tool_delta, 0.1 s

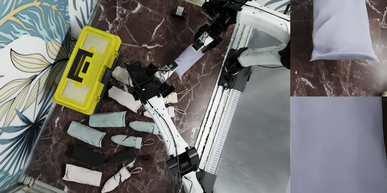R 246 818 318, -35 88 -33, -67 2 74, 51. L 82 779 175, 51 75 43, 66 -2 -75, 93. Camera 909, 0 99 11, 100 0 0

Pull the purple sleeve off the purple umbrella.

R500500500500500500460 L525494527502500498501
